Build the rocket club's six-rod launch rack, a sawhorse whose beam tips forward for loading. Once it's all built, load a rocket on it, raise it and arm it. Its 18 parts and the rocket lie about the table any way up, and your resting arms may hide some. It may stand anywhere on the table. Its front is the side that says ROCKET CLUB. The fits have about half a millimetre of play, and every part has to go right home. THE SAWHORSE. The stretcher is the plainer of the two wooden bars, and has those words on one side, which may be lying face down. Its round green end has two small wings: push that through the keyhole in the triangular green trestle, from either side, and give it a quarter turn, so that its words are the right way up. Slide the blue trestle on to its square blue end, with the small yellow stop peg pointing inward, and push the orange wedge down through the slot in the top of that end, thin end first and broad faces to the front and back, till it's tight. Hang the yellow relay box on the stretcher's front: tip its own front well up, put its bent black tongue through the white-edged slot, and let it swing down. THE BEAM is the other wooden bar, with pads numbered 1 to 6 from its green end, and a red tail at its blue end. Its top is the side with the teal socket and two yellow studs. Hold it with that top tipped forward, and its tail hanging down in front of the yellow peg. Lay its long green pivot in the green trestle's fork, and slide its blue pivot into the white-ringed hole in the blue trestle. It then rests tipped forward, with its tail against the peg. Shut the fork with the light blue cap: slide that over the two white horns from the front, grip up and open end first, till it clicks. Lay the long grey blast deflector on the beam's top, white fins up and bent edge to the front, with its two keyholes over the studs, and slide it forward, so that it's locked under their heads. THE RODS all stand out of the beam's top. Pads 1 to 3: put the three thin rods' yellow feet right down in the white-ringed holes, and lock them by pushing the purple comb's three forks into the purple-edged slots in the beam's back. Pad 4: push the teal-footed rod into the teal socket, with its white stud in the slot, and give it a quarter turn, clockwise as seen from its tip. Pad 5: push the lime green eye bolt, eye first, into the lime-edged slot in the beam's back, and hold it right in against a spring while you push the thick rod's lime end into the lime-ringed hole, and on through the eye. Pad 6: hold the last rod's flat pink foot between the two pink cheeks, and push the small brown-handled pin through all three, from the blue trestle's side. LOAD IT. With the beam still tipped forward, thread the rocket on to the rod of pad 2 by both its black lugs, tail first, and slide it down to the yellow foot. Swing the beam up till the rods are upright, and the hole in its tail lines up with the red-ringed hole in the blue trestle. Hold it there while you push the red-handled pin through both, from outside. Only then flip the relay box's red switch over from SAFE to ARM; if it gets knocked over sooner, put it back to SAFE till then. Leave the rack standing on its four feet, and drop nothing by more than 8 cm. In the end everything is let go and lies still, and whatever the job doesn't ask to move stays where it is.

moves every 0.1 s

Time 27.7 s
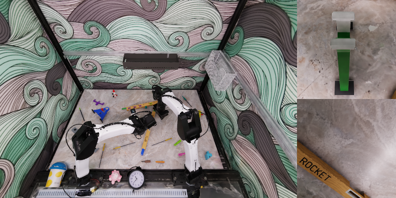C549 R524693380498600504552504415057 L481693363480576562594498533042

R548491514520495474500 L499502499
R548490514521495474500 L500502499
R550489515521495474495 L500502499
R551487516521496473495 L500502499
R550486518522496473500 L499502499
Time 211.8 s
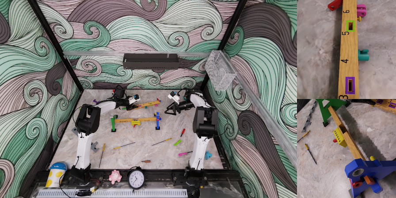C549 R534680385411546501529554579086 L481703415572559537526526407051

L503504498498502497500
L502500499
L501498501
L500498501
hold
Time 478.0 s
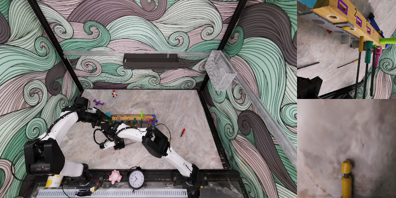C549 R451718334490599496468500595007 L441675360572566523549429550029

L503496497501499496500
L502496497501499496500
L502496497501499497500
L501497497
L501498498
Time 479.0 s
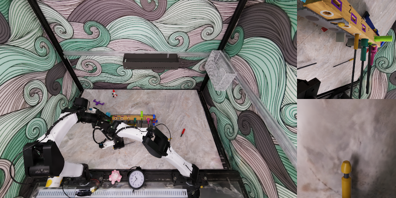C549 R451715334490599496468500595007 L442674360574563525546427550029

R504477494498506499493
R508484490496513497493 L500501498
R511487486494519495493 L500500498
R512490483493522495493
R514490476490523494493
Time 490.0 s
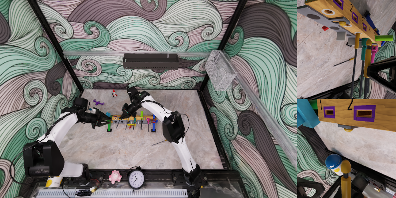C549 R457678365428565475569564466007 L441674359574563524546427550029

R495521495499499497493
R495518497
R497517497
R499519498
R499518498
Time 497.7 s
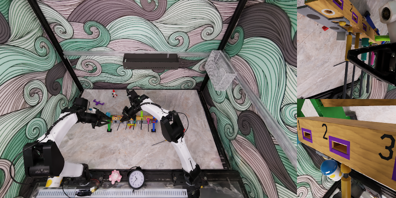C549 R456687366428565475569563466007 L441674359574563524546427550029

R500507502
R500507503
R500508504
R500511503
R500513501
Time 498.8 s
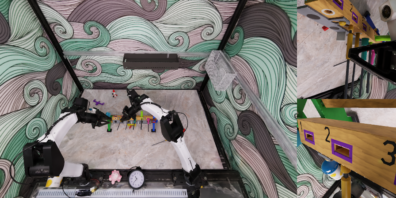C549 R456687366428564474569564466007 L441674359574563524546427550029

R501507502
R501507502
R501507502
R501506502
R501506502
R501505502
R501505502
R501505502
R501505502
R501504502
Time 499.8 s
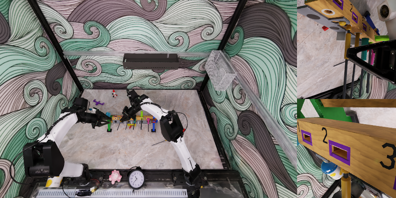C549 R456687366428564473569564466007 L441674359574563524546427550029

R501504502
R501503502
R501503503
R502502503
R500495498
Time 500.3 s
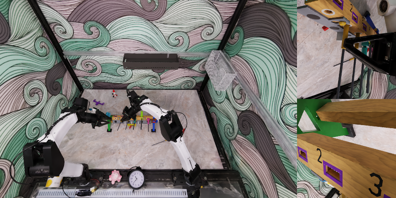C549 R456691369429567477570563467007 L441674359574563524546427550029

R501492493496499502494
R501491492496499502494
R501492492496499502494
R501494495496499502493
R500496498496499501494
R500496499497499501494
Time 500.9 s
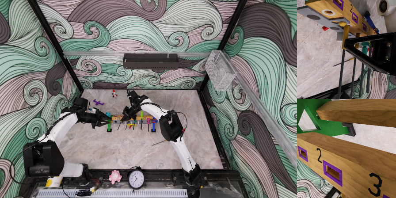C549 R457690369429566476570563466007 L441674359574563524546427550029

R500498502
R500500504
R500500504
R500502506
R500504508
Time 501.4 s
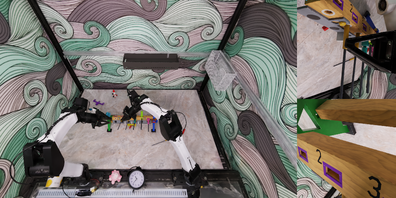C549 R457690369428565474570563465007 L441674359574563524546427550029

R500504509
R500503507
R500502505
R500501503
R500501504
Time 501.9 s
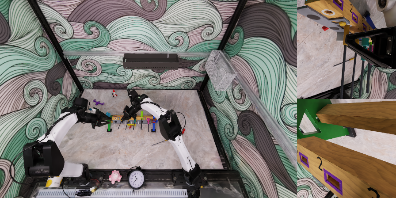C549 R457691370428564473569563465007 L441674359574563524546427550029

R500501504
R500501503
R500501503
R500501503
R500501503
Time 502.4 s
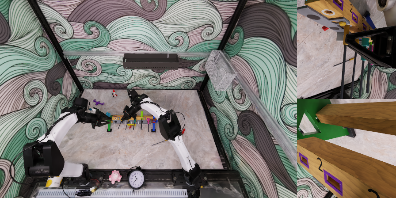C549 R457691370429565473570563465007 L441674359574563524546427550029

R500501503
R500501503
R500501502
R500500502
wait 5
R499500502501501500527
R500500502501500500527
R499500501500500500520
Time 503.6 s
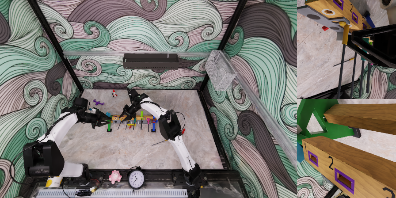C549 R456690371427563474568565467032 L441674359574563524546427550029

R503506498499501497500
R503506498499501497500
R503506498499501497500
R511498501499501497500
R519491504499501497500
R527484507499501497500
R531476510
R523476508
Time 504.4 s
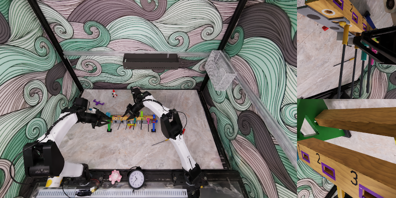C549 R463689374430566474570560463032 L441674359574563524546427550029

R510479503502498502500
R514477496502501500500
R526473494501505496500
R536469493499508495500
R545465493498511493500
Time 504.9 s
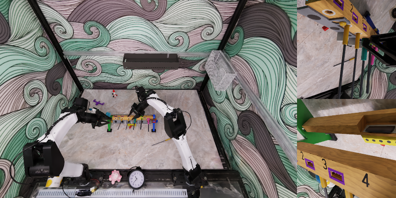C549 R473688374435572477574553458032 L441674359574563524546427550029

R542460492500512494500
R540460488500512494500
R537462482499511494500
R533463479500510495500
R533465477499510496500
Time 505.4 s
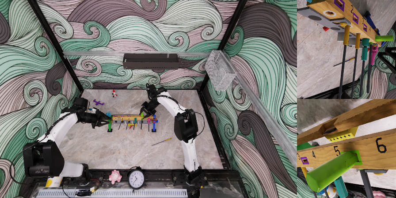C549 R493683372444582486573540444032 L441674359574563524546427550029

R520468481500507499500
R519469480500507499500
R523472478500508499500
R530473472499509497500
R520471478501507500500
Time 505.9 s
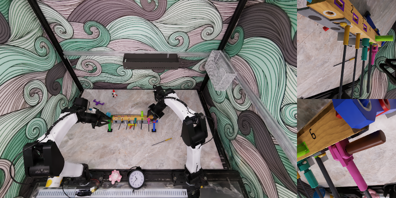C549 R505681366452587489571530436032 L441674359574563524546427550029

R518473478501507499500
R520479475500508498500
R523484471499509496500
R525487470499511494500
R526490471500513491500
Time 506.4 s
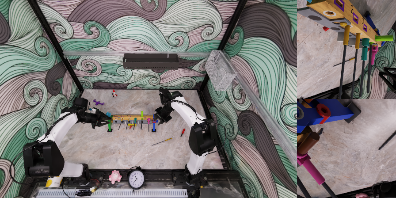C549 R518680357463593492565520427032 L441674359574563524546427550029

R515490479501510495500
R510497482501510493500
R507504483500510491500
R507513484500512487500
R504516486502512486500
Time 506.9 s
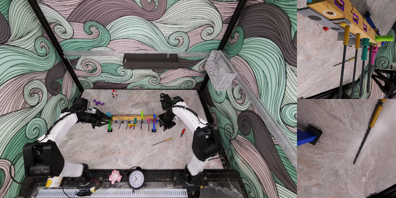C549 R526685351479597492558505419032 L441674359574563524546427550029

R503516489505513485500
R504515492507514485500
R500504496508511491500
R500502498510510492500
R500501499510510493500
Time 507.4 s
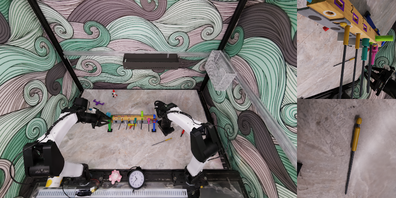C549 R530696347503600496547495412032 L441674359574563524546427550029

R500502496509509493500
R497497498508507497500
R496495499508506498500
R496495498508505499500
R496496496507505499500
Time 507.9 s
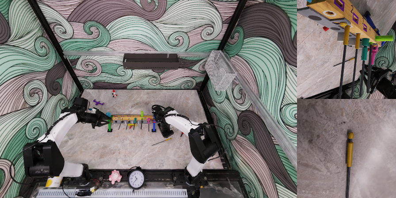C549 R533700346515599501539495408032 L441674359574563524546427550029

R496496496507504499500
R495495497507504499500
R495495497507504499500
R494493497506503501500
R493492498505502503500
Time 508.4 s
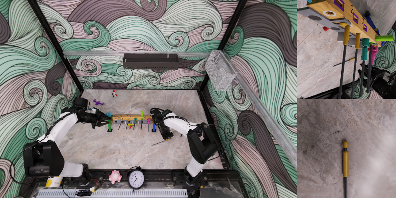C549 R535702345522597504535496406032 L441674359574563524546427550029

R492490498504502504500
R490490498504501505500
R490490497503500505500
R490490497503500505500
R491491497502500505500
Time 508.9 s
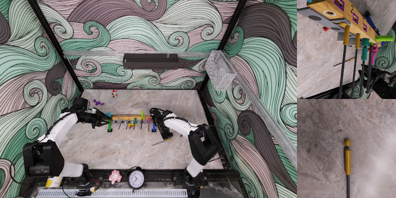C549 R534701345522597507534499406032 L441674359574563524546427550029

R494494498501500504500
R496498498
R497500498
R498500498
hold
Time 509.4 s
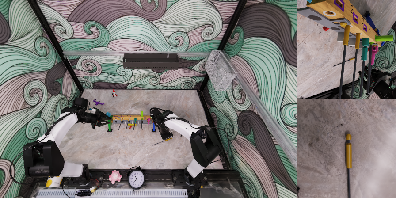C549 R532700344518598508534501406032 L441674359574563524546427550029

hold
hold
hold
R502510500
R504521499499500499500
R505528500
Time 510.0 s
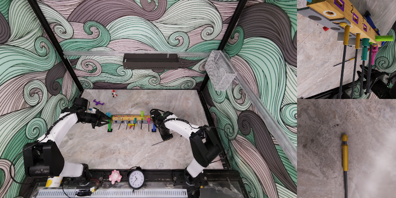C549 R533703343519598507534500406032 L441674359574563524546427550029

R504530503
R502523506
R502522507
R502520507
R504521506
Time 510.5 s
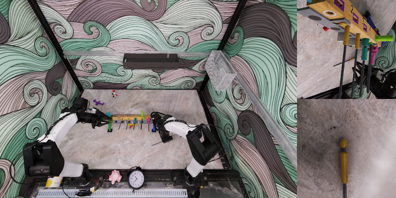C549 R534710343518598508534501406032 L441674359574563524546427550029

R503518504
R503516505
R503515504
R504516503
R505516503
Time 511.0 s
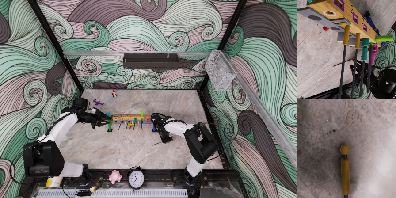C549 R534713344518598508534502406032 L441674359574563524546427550029

R505516503
R505514503
R504512502
R503509502
R503508501
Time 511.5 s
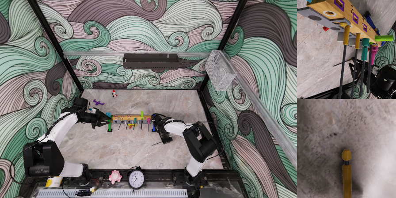C549 R534715344517598509534502406032 L441674359574563524546427550029

R504508501
R504508500
R504506500
R502503500
hold
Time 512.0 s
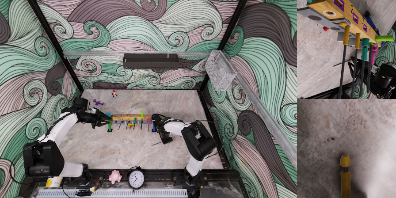C549 R535717344518598507534500406032 L441674359574563524546427550029

hold
R501500501500499500467
R501500501500500500467
R501500501500500500487
R500500500500500500493
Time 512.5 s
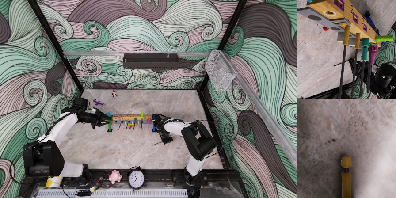C549 R535717345518598507535500406007 L441674359574563524546427550029

R500500500500500500493
R500500500500500500493
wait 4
L486501500
L471501501
L458501501
L468500498
L487499493500504499500
